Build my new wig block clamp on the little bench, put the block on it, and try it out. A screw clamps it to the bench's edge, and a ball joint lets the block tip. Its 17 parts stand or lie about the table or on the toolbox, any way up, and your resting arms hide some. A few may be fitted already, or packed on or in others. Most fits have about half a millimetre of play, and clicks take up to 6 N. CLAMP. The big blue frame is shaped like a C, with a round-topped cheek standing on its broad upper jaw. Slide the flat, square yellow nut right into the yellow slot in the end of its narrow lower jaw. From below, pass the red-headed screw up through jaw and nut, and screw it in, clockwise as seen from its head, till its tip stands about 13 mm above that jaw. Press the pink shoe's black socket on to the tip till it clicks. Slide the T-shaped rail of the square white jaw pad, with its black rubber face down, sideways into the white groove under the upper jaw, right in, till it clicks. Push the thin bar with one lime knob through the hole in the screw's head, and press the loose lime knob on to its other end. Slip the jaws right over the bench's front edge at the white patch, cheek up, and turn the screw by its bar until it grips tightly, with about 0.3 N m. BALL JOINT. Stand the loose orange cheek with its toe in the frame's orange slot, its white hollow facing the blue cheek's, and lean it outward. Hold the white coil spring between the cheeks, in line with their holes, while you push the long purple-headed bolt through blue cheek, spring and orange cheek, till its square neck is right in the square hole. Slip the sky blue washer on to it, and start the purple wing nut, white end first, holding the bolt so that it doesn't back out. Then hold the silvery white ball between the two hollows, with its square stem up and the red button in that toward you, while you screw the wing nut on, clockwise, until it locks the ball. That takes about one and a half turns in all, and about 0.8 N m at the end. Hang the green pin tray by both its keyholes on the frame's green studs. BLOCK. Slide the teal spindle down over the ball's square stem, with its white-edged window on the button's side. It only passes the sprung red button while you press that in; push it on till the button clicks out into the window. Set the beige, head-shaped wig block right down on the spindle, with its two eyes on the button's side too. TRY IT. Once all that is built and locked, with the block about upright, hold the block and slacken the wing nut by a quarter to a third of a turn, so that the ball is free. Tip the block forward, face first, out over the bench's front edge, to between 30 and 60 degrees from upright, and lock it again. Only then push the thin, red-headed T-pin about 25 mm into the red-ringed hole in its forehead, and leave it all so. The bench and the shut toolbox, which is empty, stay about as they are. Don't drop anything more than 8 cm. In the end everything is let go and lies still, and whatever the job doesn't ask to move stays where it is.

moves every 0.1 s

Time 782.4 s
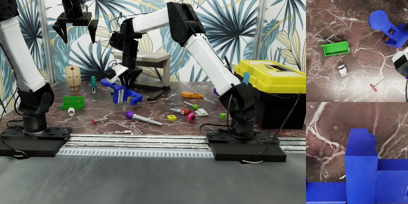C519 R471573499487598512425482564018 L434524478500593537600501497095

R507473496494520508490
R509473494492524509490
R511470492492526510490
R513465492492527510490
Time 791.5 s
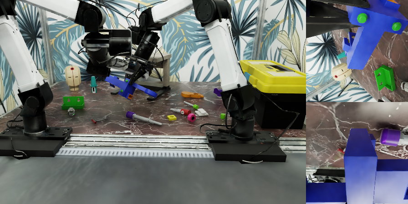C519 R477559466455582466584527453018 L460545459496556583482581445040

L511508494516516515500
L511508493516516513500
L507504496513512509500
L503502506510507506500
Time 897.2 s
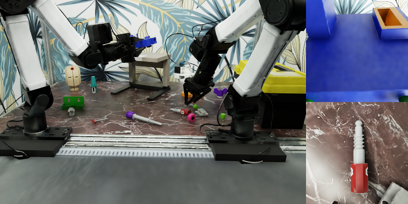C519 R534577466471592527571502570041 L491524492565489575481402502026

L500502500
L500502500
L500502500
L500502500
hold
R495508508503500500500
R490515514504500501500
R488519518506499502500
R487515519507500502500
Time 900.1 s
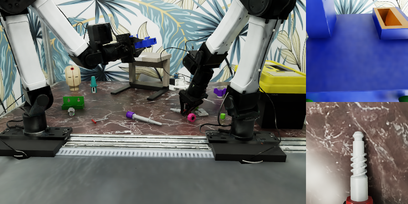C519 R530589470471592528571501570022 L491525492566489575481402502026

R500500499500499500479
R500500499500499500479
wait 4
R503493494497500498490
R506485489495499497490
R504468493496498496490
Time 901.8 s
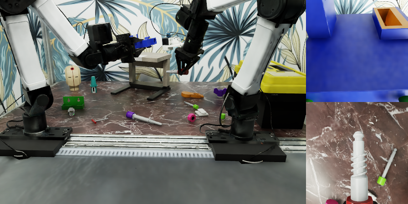C519 R527548475478592532561487578022 L491525492566489575482402502026

R512431487506493490490
R509437494509492491490
R505443502512492491490
R499459512512491491490
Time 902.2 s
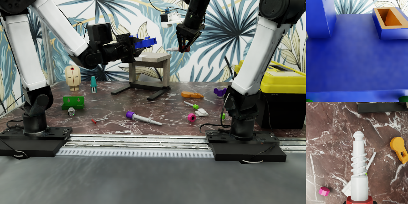C519 R526529475480589540552475582022 L491525492566489575482402502026

R495473518511491490490
R496486516508494491490
R495489516507494492490
R493485516508495494490
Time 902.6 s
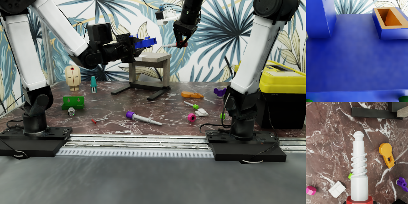C519 R525527479484589543544467584022 L491525492566489575482402502026

R491482518509495496490
R493485514508496497490
R494486513508496498490
R493485513508497498490
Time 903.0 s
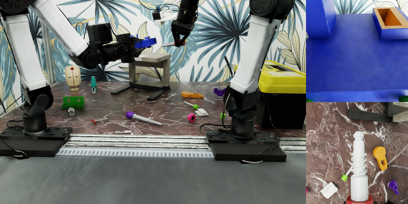C519 R523526481486588545537462585022 L491525492566489575482402502026

R491484515508497499490
R490484516508497499490
R490484516508497499490
R491484515508497499490
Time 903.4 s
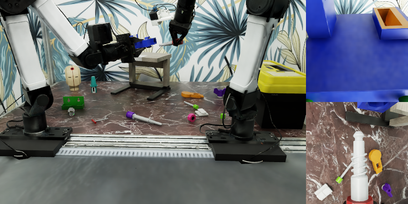C519 R521525483487588547533459585022 L491525492566489575482402502026

R493485512507498500490
R495486510506499501490
R496486508506500502490
R496486508506501502490
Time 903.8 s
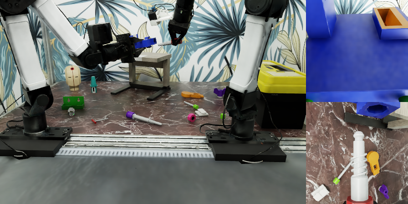C519 R520525484488587547530458586022 L491525492566489575482402502026

R496486508505501502490
R496486508505501502490
R497489507504501502490
R498494504503500501490
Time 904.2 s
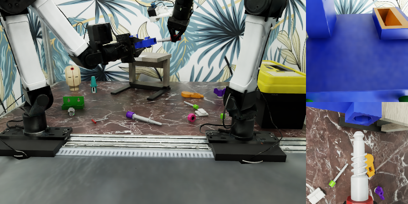C519 R520521486486585551531455584022 L491525492566489575482402502026

R499498502
hold
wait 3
R497501502500501501490
R493501505501501502490
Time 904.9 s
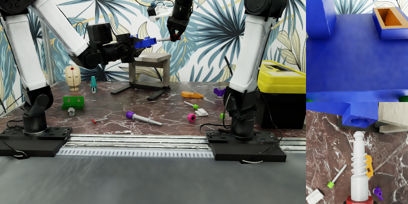C519 R519521487486584552531454583022 L491525492566489575482402502026

R492502505
R492502505
R493502504
R492502505
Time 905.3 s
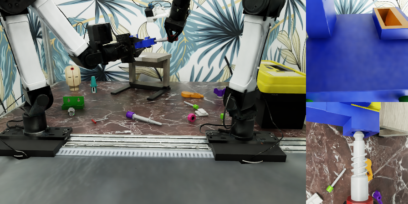C519 R517522488485584552530454583022 L491525492566489575482402502026

R491501505
R489501506
R489501506
R490501506
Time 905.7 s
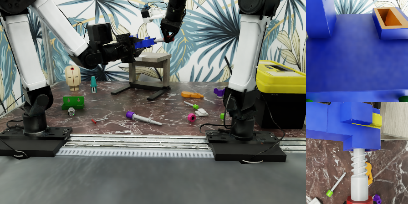C519 R514523489485584552530453583022 L491525492566489575482402502026

R491501506499503501490
R491501505
R492502503
R494502503
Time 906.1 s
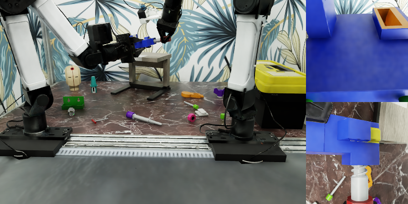C519 R510523491486584552530454583022 L491525492565489575481402502026

R494501503
R493502503
R495502501
R498501500
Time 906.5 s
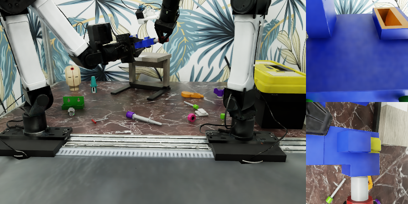C519 R509523492486584552530454583022 L491525492565489575481402502026

hold
hold
hold
R500500500499501501514
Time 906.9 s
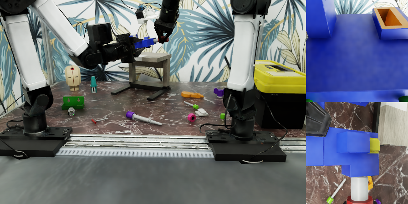C519 R508523492486584552532454583022 L491525492565489575481402502026

R500501500499501501514
R500501500500500500513
R501502499
R501503499 L500498500
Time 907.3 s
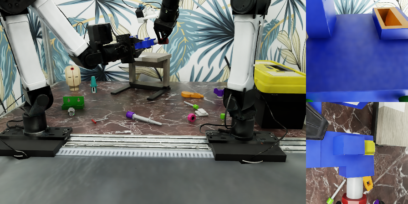C519 R508523492485584553533454582035 L491525492565490575482402503026

R501503499 L500498500
R506495489497500497500 L500498500
R512488479495500496500 L500498499
R510472475495498498507 L500498500
R508461475495497501507 L500498500
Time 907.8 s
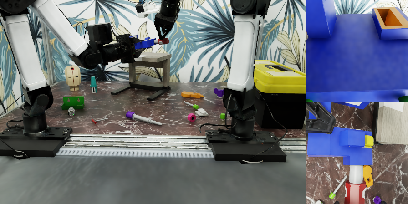C519 R509516489485584552532454583040 L491525492565490575482402503026

R511463481496493506500 L500498500
R514474486495490509500 L500498500
R521489489497485509500 L500498500
R527487492502482511500 L500498500
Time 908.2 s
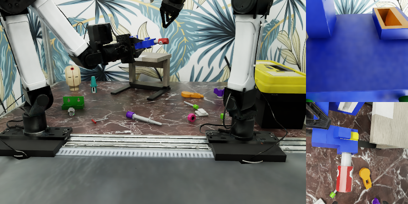C519 R512508488476583550532458585042 L491525492565490575482402503026

R524486487508478513500 L500498500
R517483485512476515500
R510484484515474515500
R507484485517474514500
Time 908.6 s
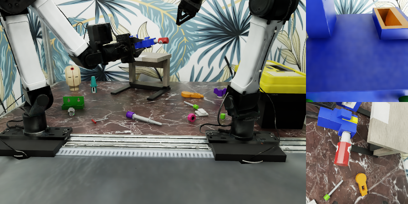C519 R523505485458576550525456586042 L491525492565489575482402502026

R504485487520474513500
R501484488522475512500
R493490497524475510500
R487496506525476509500
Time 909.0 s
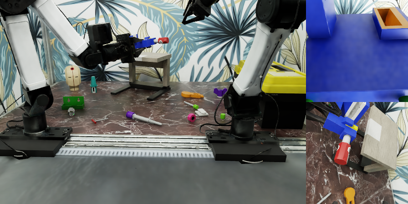C519 R526504483440559553515443581042 L491525492565489575482402502026

R485503511526476508500
R487505512526478508500
R490502508528479507500
R491499503530480507500
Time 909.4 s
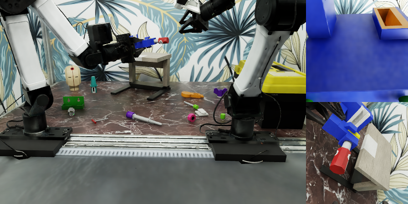C519 R524511487427546551506430571042 L491525492565489575482402502026

R494498498532480506500
R496500494532481505500
R498502491532482504500
R499504488532483503500
